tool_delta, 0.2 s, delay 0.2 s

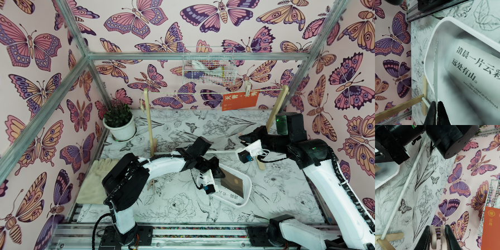R 217 551 394, -58 60 55, -35 -79 50, 17. L 157 739 332, 80 57 -17, -59 80 -8, 1. Camera 865, 0 76 65, 100 0 0

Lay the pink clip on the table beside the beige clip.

R502501500500501500497 L495526517500499501499
